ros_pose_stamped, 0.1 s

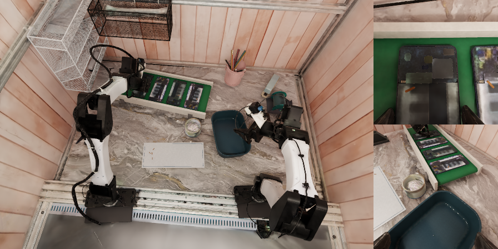R 247 -238 186, 55 67 -51, 77 -64 -2, 92. L 543 207 65, 55 -16 -82, -29 -96 -1, 72. Camera -151 0 942, 46 -2 -89, -3 -100 0
right_pose: {position: {x: 0.2470, y: -0.2379, z: 0.1860}, orientation: {x: -0.789, y: -0.363, z: -0.446, w: 0.218}}
right_gripper: {position: 0.0924}
left_pose: {position: {x: 0.5428, y: 0.2070, z: 0.0654}, orientation: {x: 0.944, y: -0.141, z: 0.295, w: 0.040}}
left_gripper: {position: 0.0724}

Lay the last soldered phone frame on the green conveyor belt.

right_pose: {position: {x: 0.2470, y: -0.2378, z: 0.1862}, orientation: {x: -0.788, y: -0.363, z: -0.446, w: 0.218}}
right_gripper: {position: 0.0934}
left_pose: {position: {x: 0.5419, y: 0.2061, z: 0.0666}, orientation: {x: 0.944, y: -0.140, z: 0.295, w: 0.044}}
left_gripper: {position: 0.0851}
